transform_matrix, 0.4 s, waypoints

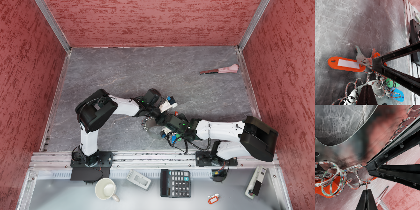R 190 -132 52, 64 4 -77, 66 48 58, 1. L 198 -92 36, -17 -79 -59, -84 -20 51, 1. Camera -189 -20 968, 46 0 -89, -1 -100 -1
right matrix: -0.390 0.662 0.640 0.190 0.878 0.478 0.040 -0.132 -0.279 0.578 -0.767 0.052; gripper: 0.001
left matrix: 0.517 -0.839 -0.169 0.198 -0.579 -0.197 -0.791 -0.092 0.630 0.507 -0.588 0.036; gripper: 0.001

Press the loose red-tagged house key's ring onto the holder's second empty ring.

right matrix: -0.389 0.666 0.636 0.190 0.874 0.485 0.027 -0.135 -0.291 0.567 -0.771 0.051; gripper: 0.000
left matrix: 0.536 -0.825 -0.178 0.193 -0.592 -0.217 -0.776 -0.088 0.601 0.521 -0.605 0.032; gripper: 0.000
